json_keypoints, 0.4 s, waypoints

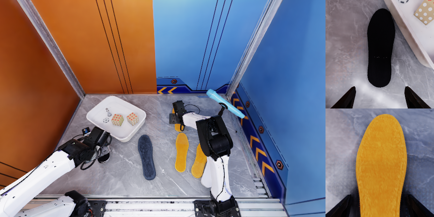R 509 -166 14, 58 1 -81, 1 -100 0, 79. L 236 265 118, 44 26 -86, 51 -86 0, 76. Camera -61 -64 788, 65 0 -76, 0 -100 -1
{"right": {"points": [438.6, -166.8, 111.2, 508.1, -116.5, 13.9, 509.3, -215.1, 13.7]}, "left": {"points": [183.4, 233.6, 221.3, 260.7, 224.1, 118.1, 211.7, 306.5, 118.4]}}

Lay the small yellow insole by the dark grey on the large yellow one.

{"right": {"points": [433.4, -168.8, 104.1, 499.2, -139.5, 3.8, 499.8, -198.0, 4.2]}, "left": {"points": [183.4, 233.4, 221.2, 260.8, 224.0, 118.1, 211.6, 306.6, 118.5]}}
